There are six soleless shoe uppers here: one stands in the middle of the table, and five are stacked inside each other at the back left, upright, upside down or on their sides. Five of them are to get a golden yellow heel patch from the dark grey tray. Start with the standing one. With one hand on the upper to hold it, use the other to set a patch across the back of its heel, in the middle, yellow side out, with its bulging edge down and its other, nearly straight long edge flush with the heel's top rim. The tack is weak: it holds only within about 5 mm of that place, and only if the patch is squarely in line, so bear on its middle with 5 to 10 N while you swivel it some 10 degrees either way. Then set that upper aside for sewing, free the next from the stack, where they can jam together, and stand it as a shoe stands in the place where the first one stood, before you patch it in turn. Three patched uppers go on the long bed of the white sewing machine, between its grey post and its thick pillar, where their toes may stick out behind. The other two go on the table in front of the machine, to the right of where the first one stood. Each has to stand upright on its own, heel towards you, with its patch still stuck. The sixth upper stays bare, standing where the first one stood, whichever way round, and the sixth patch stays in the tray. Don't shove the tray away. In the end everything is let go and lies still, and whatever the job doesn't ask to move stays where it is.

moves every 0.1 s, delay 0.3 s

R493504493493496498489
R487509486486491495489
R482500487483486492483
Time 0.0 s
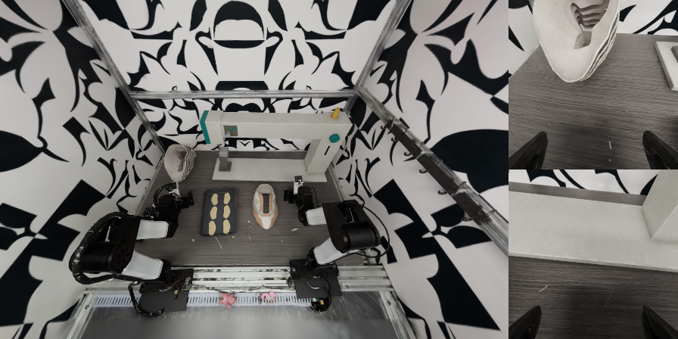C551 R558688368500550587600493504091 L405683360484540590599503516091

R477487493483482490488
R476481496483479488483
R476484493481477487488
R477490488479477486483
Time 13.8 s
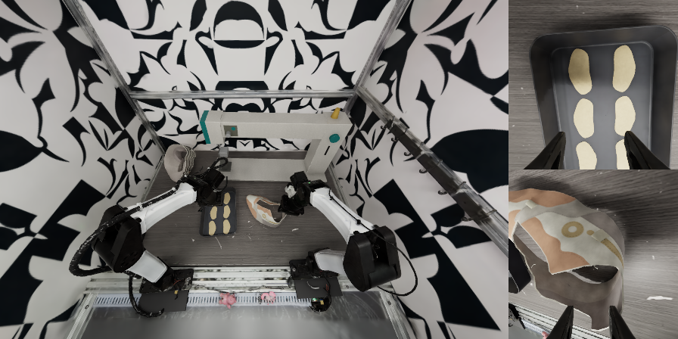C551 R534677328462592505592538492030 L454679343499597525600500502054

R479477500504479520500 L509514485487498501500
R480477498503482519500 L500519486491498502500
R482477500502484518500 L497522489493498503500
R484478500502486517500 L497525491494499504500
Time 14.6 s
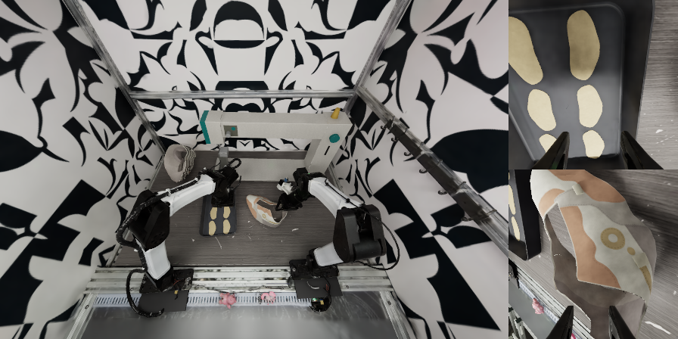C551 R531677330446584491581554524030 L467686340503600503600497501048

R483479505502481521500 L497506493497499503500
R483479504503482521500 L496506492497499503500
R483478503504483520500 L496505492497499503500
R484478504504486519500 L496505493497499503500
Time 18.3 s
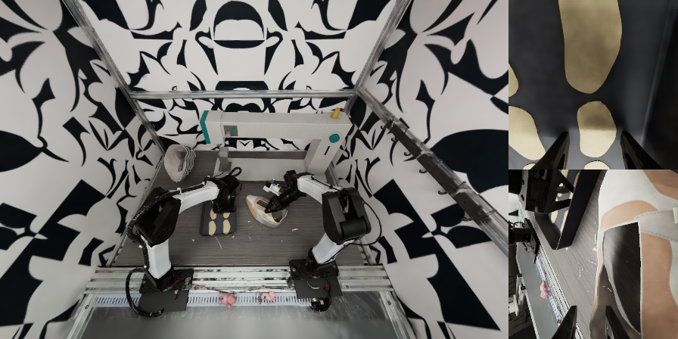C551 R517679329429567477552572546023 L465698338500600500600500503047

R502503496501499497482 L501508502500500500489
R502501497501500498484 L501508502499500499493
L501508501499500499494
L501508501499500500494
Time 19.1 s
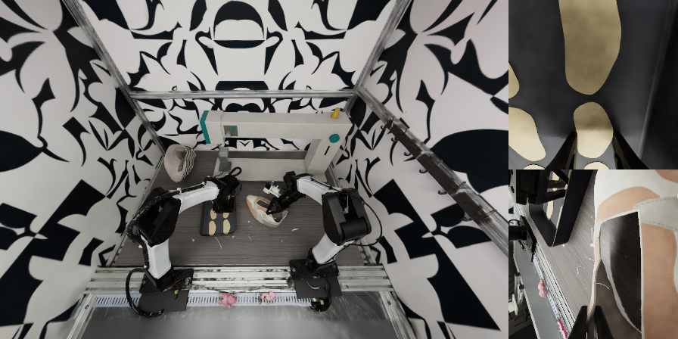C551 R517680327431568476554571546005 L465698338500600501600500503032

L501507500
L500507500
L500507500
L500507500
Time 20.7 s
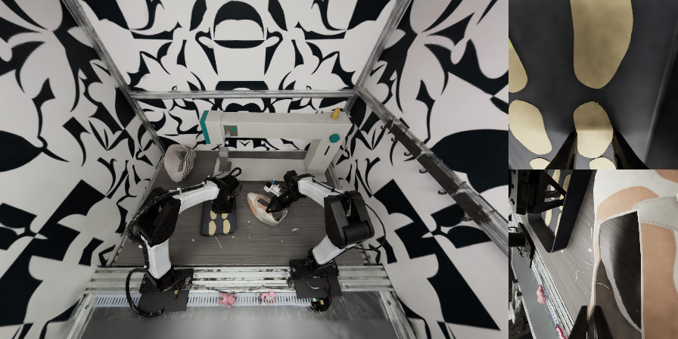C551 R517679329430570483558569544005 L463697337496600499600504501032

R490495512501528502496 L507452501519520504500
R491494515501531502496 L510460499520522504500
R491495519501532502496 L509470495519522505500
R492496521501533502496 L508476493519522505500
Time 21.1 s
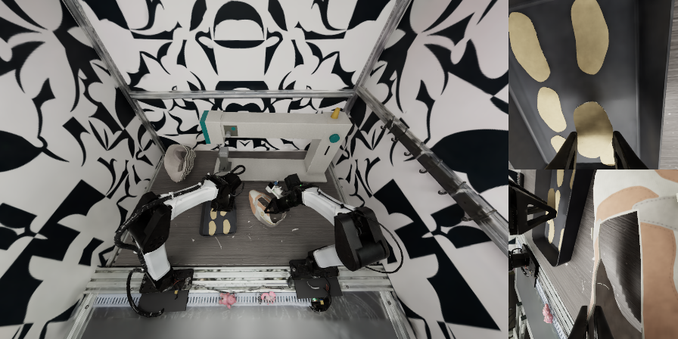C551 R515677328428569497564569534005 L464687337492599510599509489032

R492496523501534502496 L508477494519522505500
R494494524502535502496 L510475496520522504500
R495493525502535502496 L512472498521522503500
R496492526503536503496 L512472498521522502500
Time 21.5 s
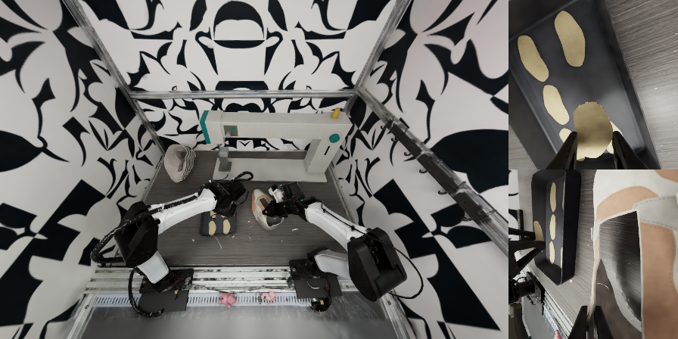C551 R512678327429569515571569514005 L467683332490596525593519468032

R497493526503536503496 L512473497521522502500
R497493525504537503496 L513473497520521502500
R497493524503536504496 L514473497520521502500
R498493523502536504496 L515473497520521502500
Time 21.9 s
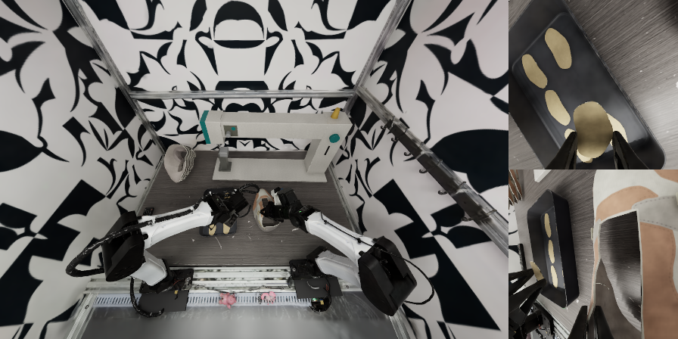C551 R510678328437570533573568493005 L469681327492591541582529451032

R499494523497533505496 L515473496520521502500
R499496522493530505496 L515472495521522502500
R499495525488526507496 L516471495521521501500
R499495525485523508496 L516471495520521501500
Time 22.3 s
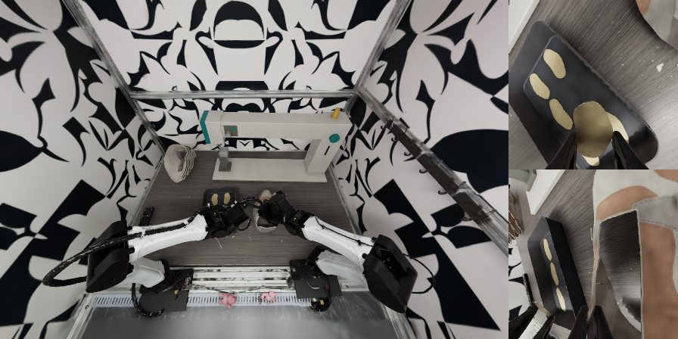C551 R508679329448571547568568472005 L472679322498584554567541438032

R501494529484522508496 L518470496521520500500
R502493532485522509496 L519471496521520500500
R501493525490516507496 L520471496522519501500
R499495516495510505496 L522471498522518501500
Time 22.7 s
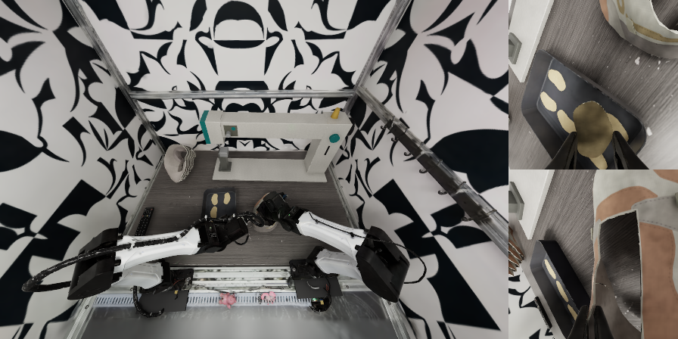C551 R507679333455576547555565448005 L475677317507576565548554431032

R499497509498505503496 L525470499523516500500
R498497509499504501496 L526470499523515499500
R498496510501503501496 L528470500524514499500
R499496511501503501496 L530471500525512499500
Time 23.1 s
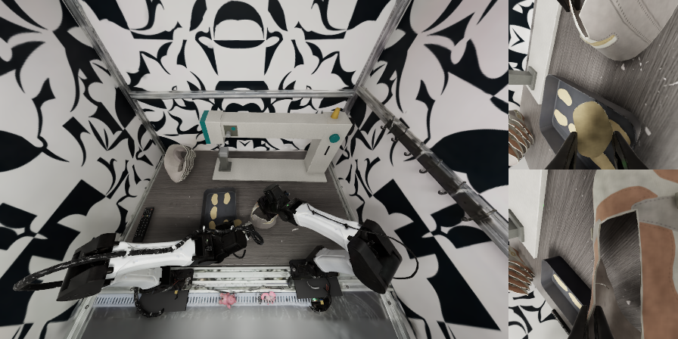C551 R508678338457578545543562434005 L479676313517566573528568432032

R499496510502502501496 L532473501526511500500
R499496508 L533476501526510500500
R498496506 L532476501525510500500
R498496505 L532474501524509499500
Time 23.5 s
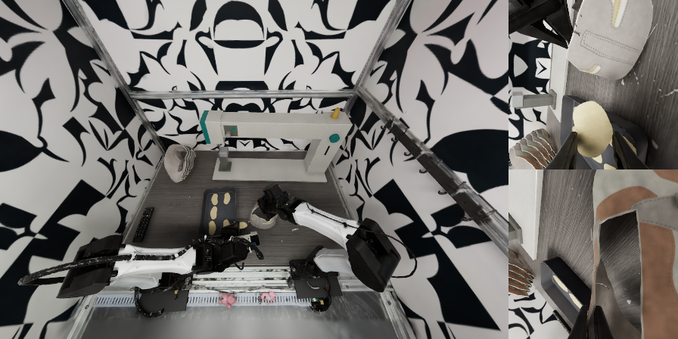C551 R508679339457579544542561432005 L486674311527552581512582444032

R499497504 L531472500523509498500
R500498502 L529471500521508497500
L523472500517506495500
L518475500513504496500
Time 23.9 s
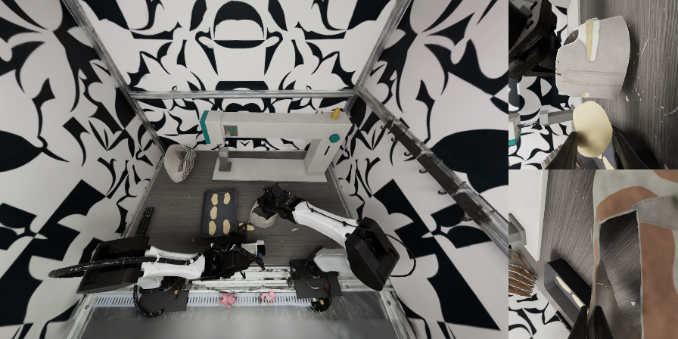C551 R508678340457578545541562433005 L493676310534537586497592461032

L513478500510503496500
L511483499508503498500
L509487499507503500500
L509490499507503501500
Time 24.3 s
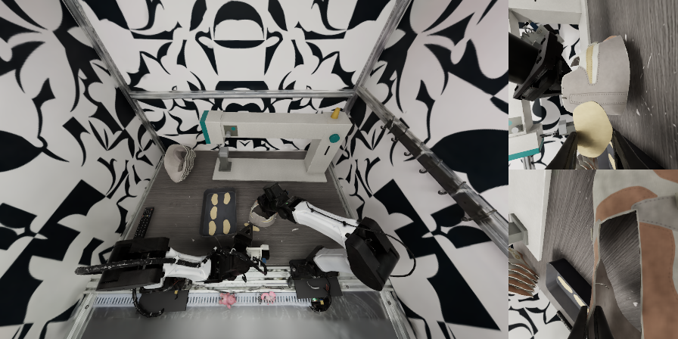C551 R508677340457578546540562433005 L498675310539526588490596475032

L508490499506503500500
L507488499505502498500
L507485499504502497500
L507483499503501495500
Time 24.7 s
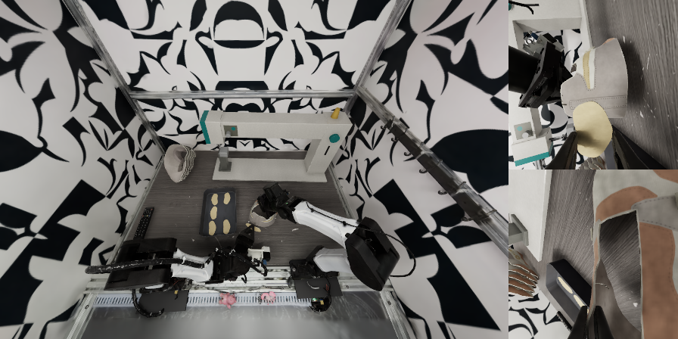C551 R508677341457578546540562433005 L500676309540524588483597482032

L506484499502501494500
L506485499502500494500
L506485499502500493500
L505486500501500494500
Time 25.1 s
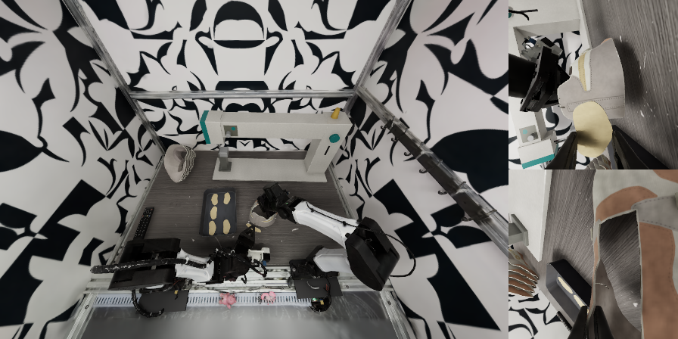C551 R508677341457578546540562433005 L500677309541523588479597484032

L504489500501500495500
L503492501500500497500
L503492501500500497500
L502494501
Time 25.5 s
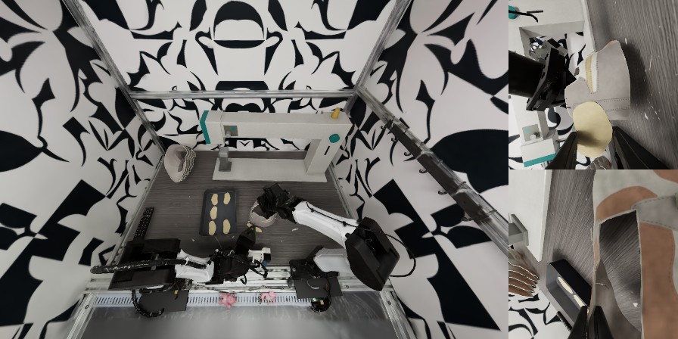C551 R508677341457578546540562433005 L501675309542521588482597486032

L502494501
L501496500
L501497500
hold
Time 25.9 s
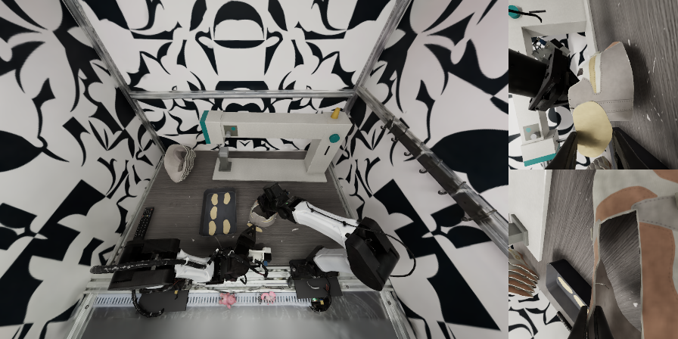C551 R508677341457578546540562433005 L501674309542520588483598486032

hold
hold
hold
L501501506501500501500
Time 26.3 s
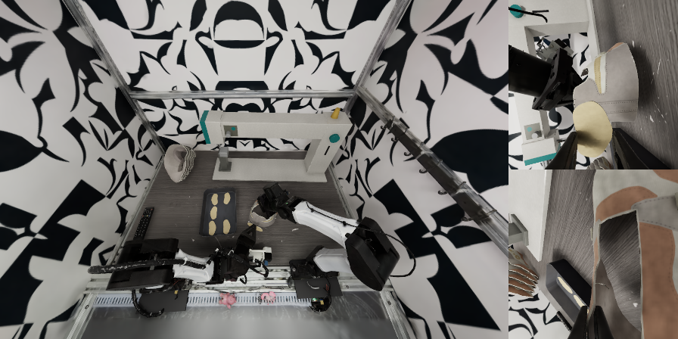C551 R508677341457578546541562433005 L501673309543519588484598486032

L502500511
L503500509
L504501510
L505503509502501501500
L505503510
L504505507
L504507506501502503500
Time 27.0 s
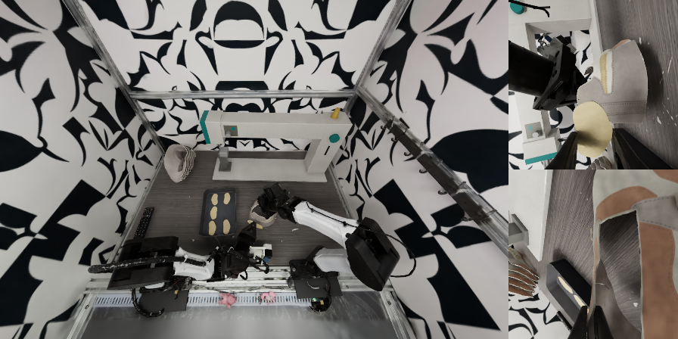C551 R508677341457578546541562433005 L502671312542518589485598487032

L505507507501502503500
L505507509501502503500
L505508508501502503500
L504508505501502503500
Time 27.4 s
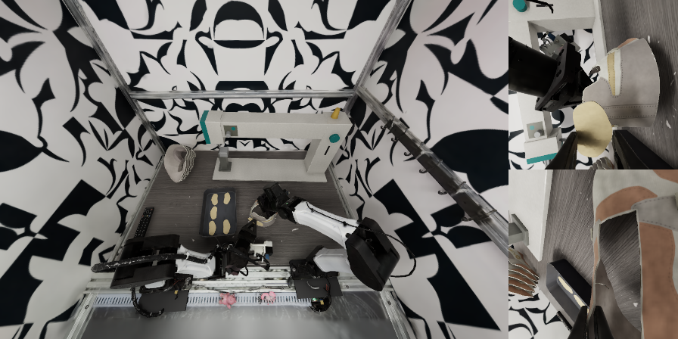C551 R508677341457578546541562433005 L502670314541517590486598488032

L504509502500502503500
L503508501500502503500
L503508501500502503500
L502509501500501503500
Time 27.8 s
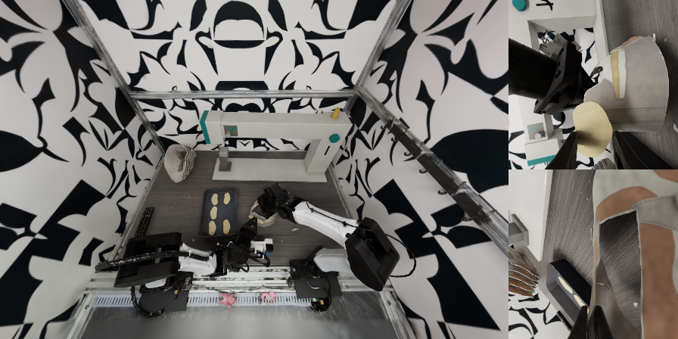C551 R508677341457578546541562433005 L503670316541516590486598489032

L502509501500501503500
L501508501
L501505501
hold
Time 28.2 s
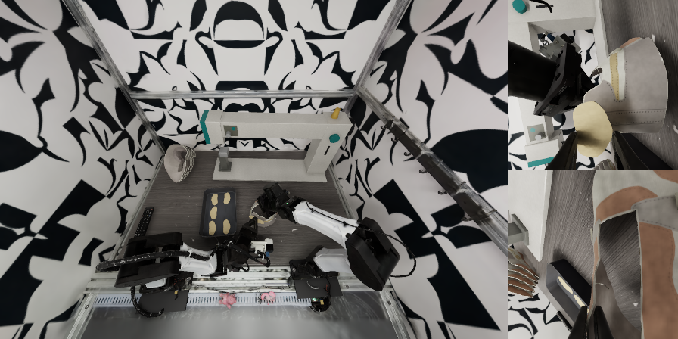C551 R508677341457578546541562433005 L503671316542516589485598489032

hold
hold
hold
hold
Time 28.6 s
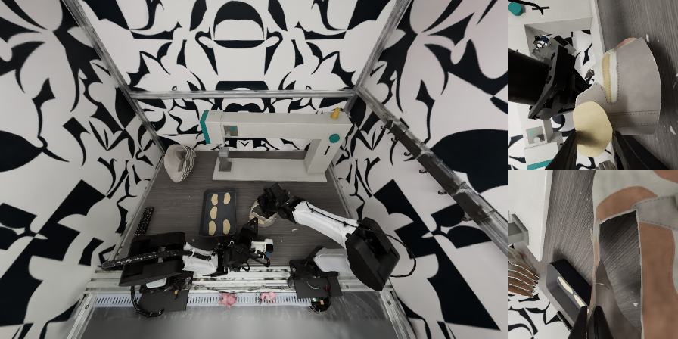C551 R508677341457578546541562433005 L503672317542517589483598489032

L501501502499500500500
L503501505498499501500
L503501507
L502503508499500501500
R499502499 L501503508500501500500
R499502499 L502502508501501499500
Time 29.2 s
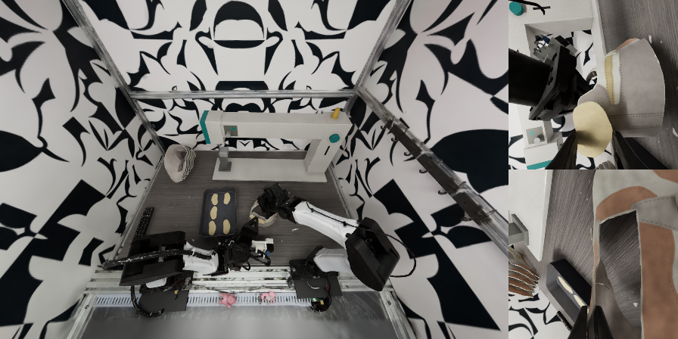C551 R508677341457577546540562433005 L504672317542517589483598489032

R498502498 L501501513503502498500
R498502498 L501501518505503498500
R496502497 L500502523506503498500
R493502493497497502496 L498502525507503499500
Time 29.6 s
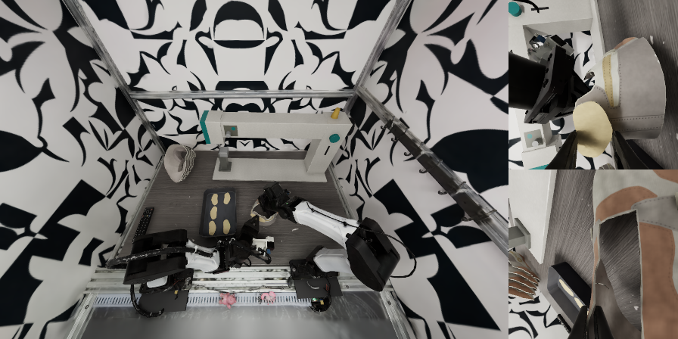C551 R509677342459577548540563433005 L505673319543517589484598489032

R490504488495496502496 L497503527506502499500
R487505484493494503496 L495504529506501500500
R484507479491492504496 L494505527506500503500
R481508476490490505496 L492505526506499505500
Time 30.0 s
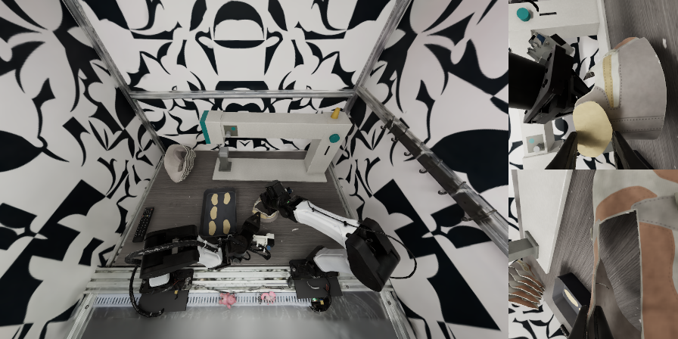C551 R513676346464576555538565435005 L507673324548510587487599495032

R479509473488489506496 L491505522505497508500
R478511470487488506496 L490506520504495509500
R477512468486487505496 L490507518503495510500
R478513467486487505496 L490507517503494511500
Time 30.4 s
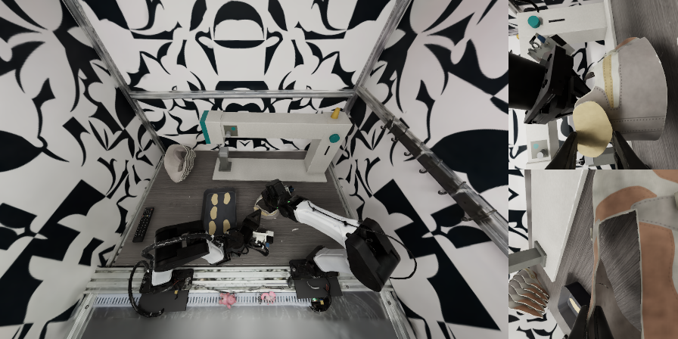C551 R515675349469573560536568436005 L508673327553504585488599503032

R478513467486487505496 L490508516503494512500
R478513467486487505496 L491509516503495512500
R478514467485487505496 L491509516501495509500
R478514466485487505496 L491509515499494506500
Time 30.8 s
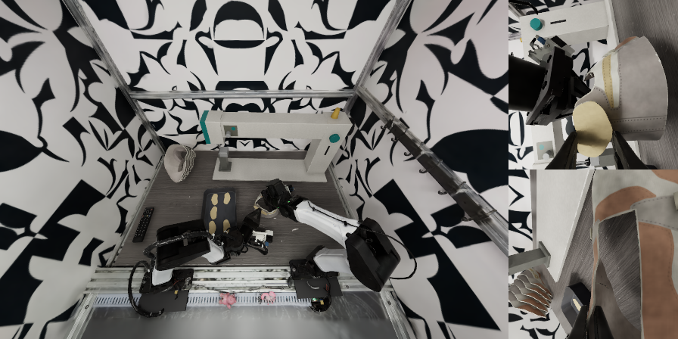C551 R514674350468572562535569437005 L508672328553503585485599507032

R478514466485487505496 L491509515497494504500
R478515466485487505496 L491509515496494502500
R478515466485487505496 L491509515496494500500
R478515466485487505496 L491509515495494499500
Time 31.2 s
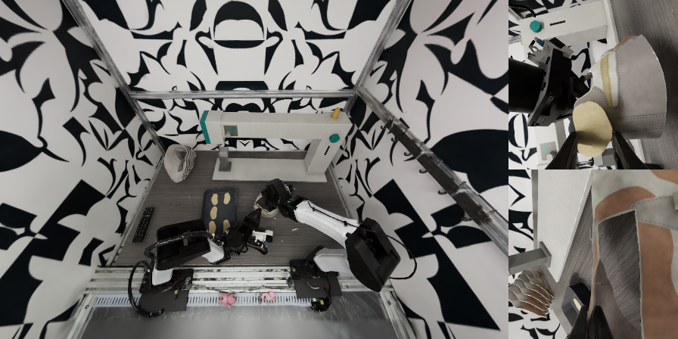C551 R514674350468572562535570438005 L508672328553502585483598508032

R478515466485487505496 L491509515494494498500
R478515466485487504496 L492509515494494497500
R478515466485487504496 L491509515494494496500
R478515466485487505496 L491509515493494496500
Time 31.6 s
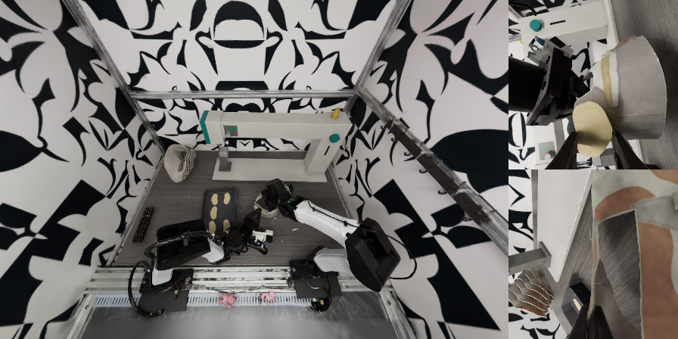C551 R514674350468572562535570438005 L508672328553503585484599507032

R478514466485487505496 L491508515493494496500
R478514466485487505496 L491508515493494495500
R478514466485487505496 L491508516493494495500
R477514466485487505496 L490508516493493495500
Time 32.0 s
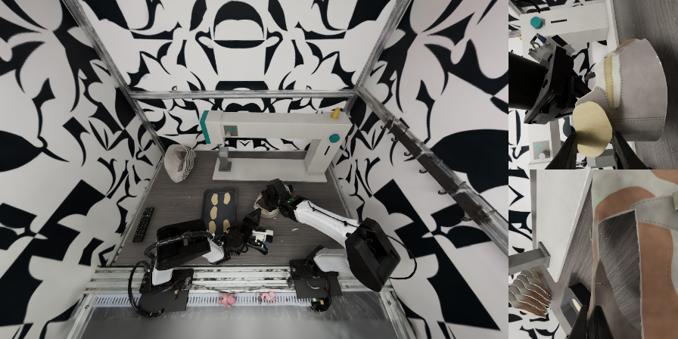C551 R515674350468572562536569437005 L508672328554503584489599504032

R477514466485487505496 L490508516492493494500
R476513467486487506496 L490507516492493492500
R476513467486486506496 L490507516494493495500
R475512467486486506496 L489507516495493498500
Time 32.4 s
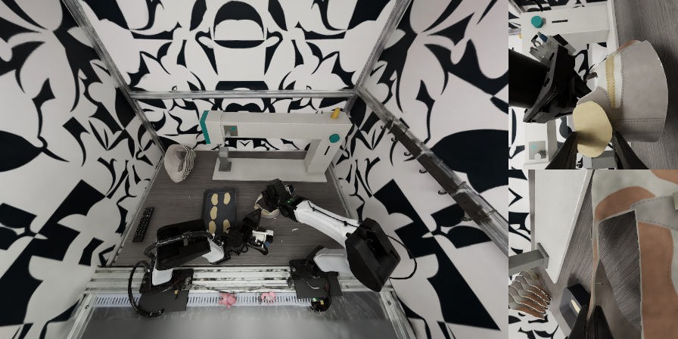C551 R515674350469573561536568437005 L508673328554503584492600501032

R475512467486486506496 L489507516497493500500
R475512467486486506496 L489506516498493502500
R475512467486486506496 L489506516499493504500
R475512467486486506496 L489506516500493505500
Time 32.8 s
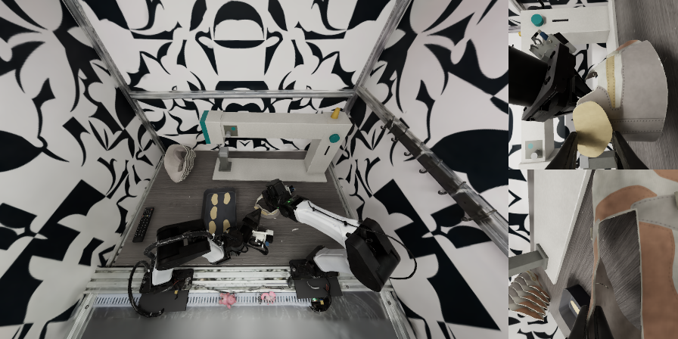C551 R515674350470573561536568436005 L508673328554503584494600500032

R475512467486486506496 L489506516501493507500
R475512467486486506496 L489506517501493508500
R475512467486486506496 L489505510499492507500
R475512467486486506496 L489504504497491506500
R475512467486486506496 L488504500496491506500
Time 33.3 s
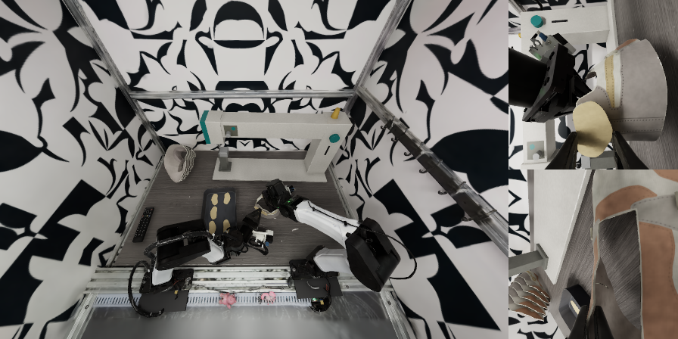C551 R515674350470573561536568436005 L508673328555504584492600501032

R475511468486487506496 L488503499495491506500
R476510470488488506496 L488502499495492504500
R478509473488488506496 L489501498495493503500
R479509474489489506496 L490501497495493502500
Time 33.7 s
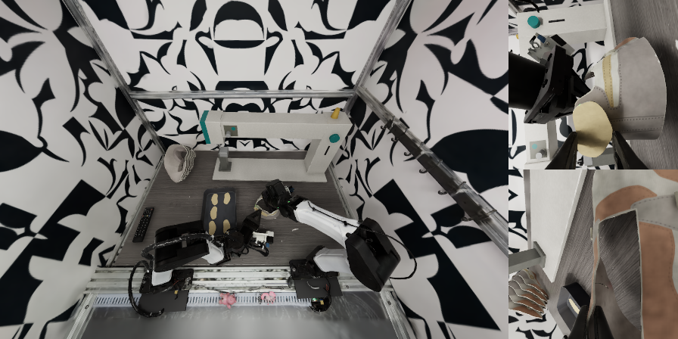C551 R515675348469574559537567436005 L508673327552506585488599501032

R481508475489490505496 L491501496495494502500
R482507477490491505496 L491500496496495502500
R484506480491492504496 L492500499497496501500
R485505483492493505496 L492499501498497501500
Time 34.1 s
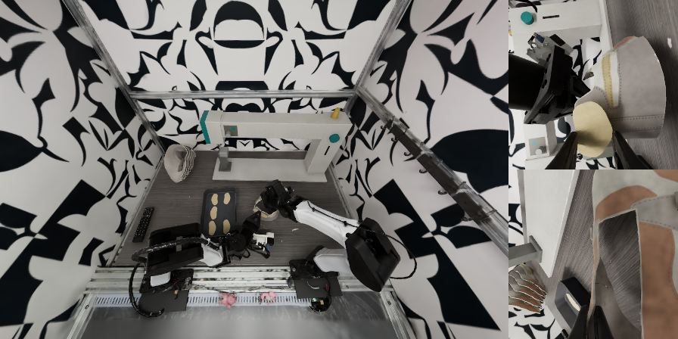C551 R513676347466575556538566435005 L507673324549509587486599497032

R486505484493493504496 L493499503498497500500
R486504484493493505496 L493499503498497500500
R486504484493494504496 L493499503498497500500
R486504484493494504496 L493499503498497501500
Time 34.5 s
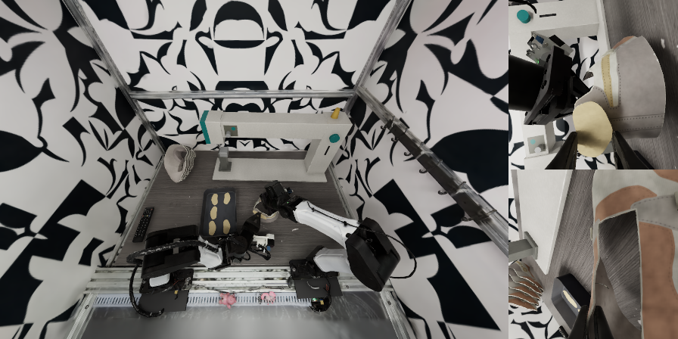C551 R512676345465576554539565434005 L507673323548511587485599495032

R486504485493494504496 L493499503499497501500
R487504485493494505496 L493499504499497501500
R487504485493494505496 L493499504499497500500
R487504485493494504496 L493499504
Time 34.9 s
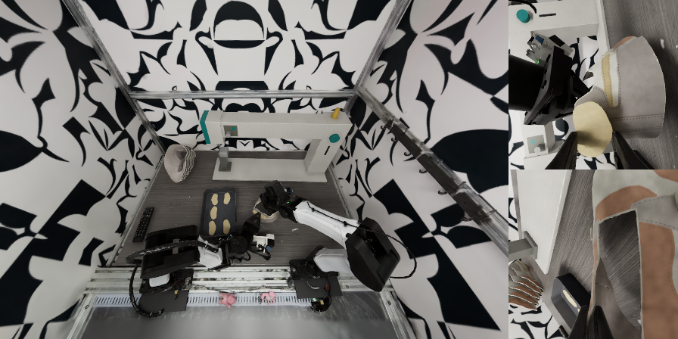C551 R512676345465576554539565434005 L507673323547512587485599495032

R487504485493494504496 L493499504
R487504485493494504496 L493499504499497500500
R487504485493494504496 L493499504
R487504485493494505496 L493500511501498500500
R487504485493494505496 L494501519503499499500
R487504485493494504496 L494502526504500499500
R487505484493493504496 L494504533506500499500
R484506481491492505496 L493505533506500502500
R482508477490490505496 L492506533506498505500
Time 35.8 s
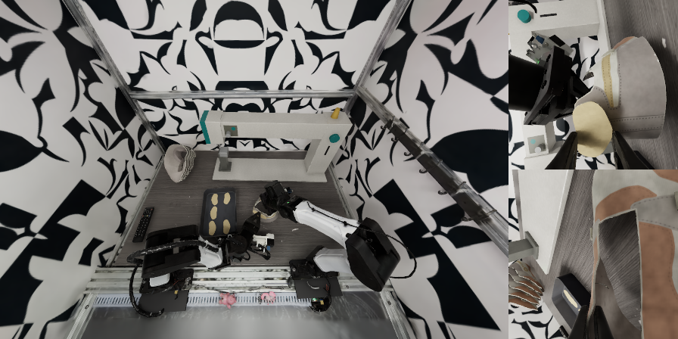C551 R513676346465576555539565435005 L507673324548510587486599496032

R481508475489490506496 L490507527505496508500
R480509472488488506496 L490507524504495509500
R479511469486487506496 L490508521503494511500
R480513468486487505496 L490509520503494512500
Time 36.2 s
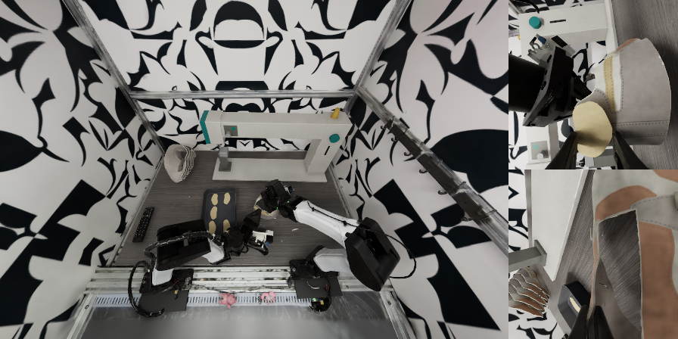C551 R514675349468573560536568437005 L508673328554503584489599504032

R480513467485487505496 L491509519503494513500
R480514467485487505496 L491509518503494514500
R480514466485487504496 L491509518502494511500
R481515466485487504496 L492510518500494507500
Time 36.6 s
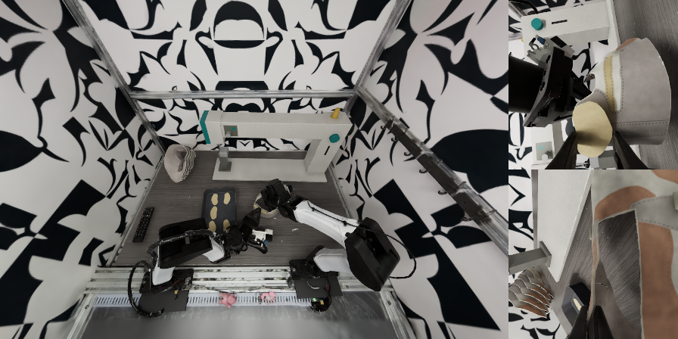C551 R514674350468571562535570438005 L508673329554501584486599507032

R481515466485487504496 L492509517498494504500
R481515466485487504496 L492509517497494502500
R481515466485487504496 L492509517496494501500
R481515466485487504496 L492509517495494499500
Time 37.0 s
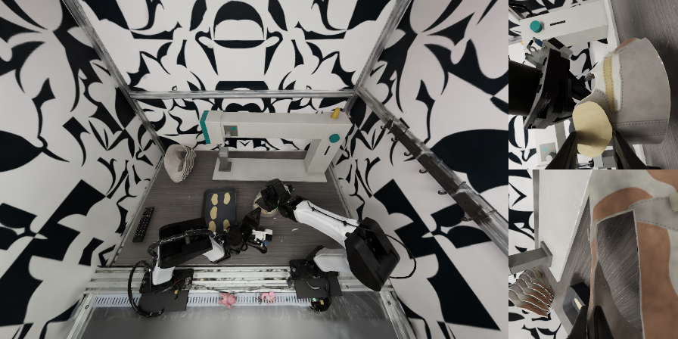C551 R514673350468571562535570438005 L508673330554501584483598509032

R481515466485487504496 L492509517494494497500
R480514466485487504496 L491509518493494496500
R480514466485487505496 L491508518493493495500
R479513467485486505496 L490508518492493494500
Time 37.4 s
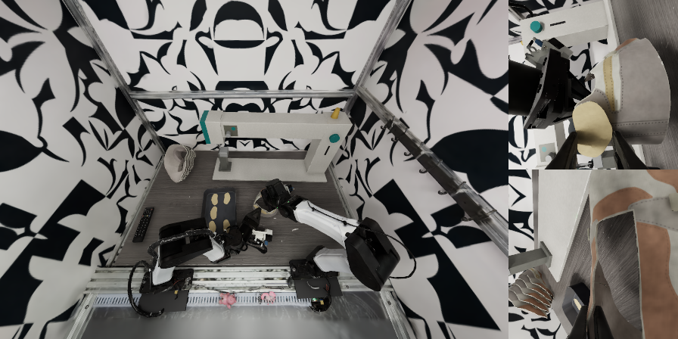C551 R514674350468572562535570438005 L508673329554502584483598509032

R478512467486486506496 L490507519492492492500
R477512468486486506496 L489507519491492492500
R477511468486486506496 L489506519491492491500
R476511468486486506496 L489506519491491490500
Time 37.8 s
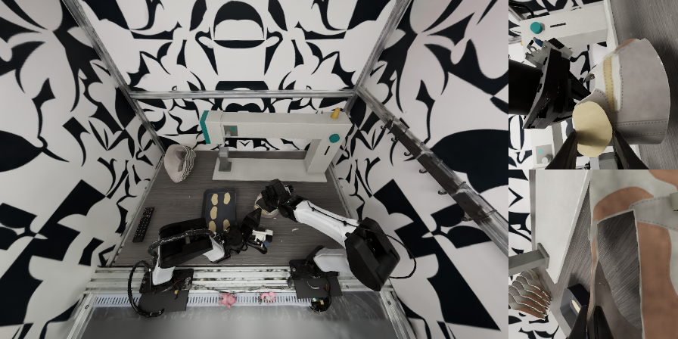C551 R515674350469573562536569437005 L508673329555502583486599507032

R476511468486486507496 L488506520491491490500
R475510468486486507496 L488506520491491490500
R475509469487486507496 L487505520493491492500
R474509469487486507496 L487505521495490495500
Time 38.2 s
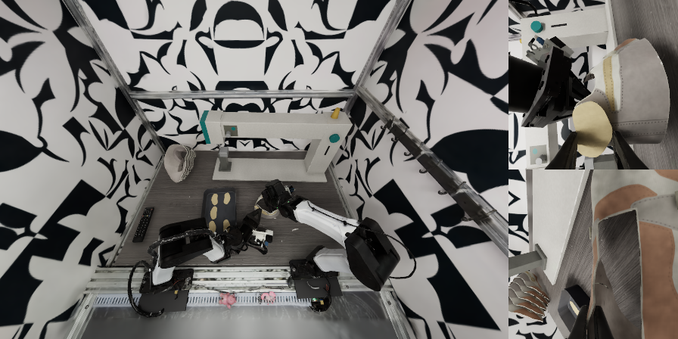C551 R515675349471574561536568436005 L509674329556503583490599504032

R474509469487486508496 L487505521496490498500
R474509469487486508496 L487505521497490500500
R474509469487486508496 L487505521498490501500
R474509469487486508496 L486505521499490503500
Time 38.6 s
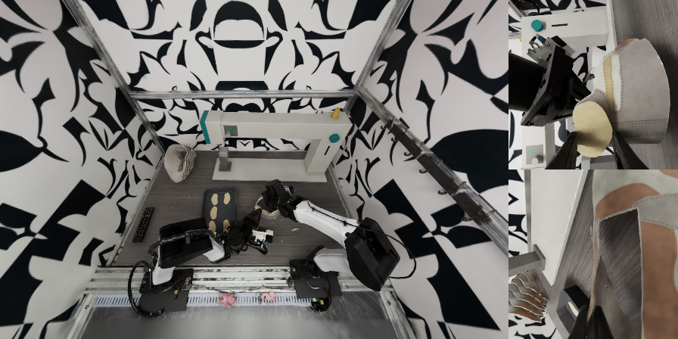C551 R516675349471574561536567435005 L509674329557503582492600502032

R474508469487486508496 L486505521500490505500
R474509469487486508496 L486504521501490506500
R474509469487486508496 L486503512499489506500
R474509469487486508496 L486502506497489506500
R475509469487486507496 L486501501496488506500
R476509470487486507496 L487501498495489506500
R478509471488488506496 L488501497495491505500
R481508474489489505496 L489501497496493505500
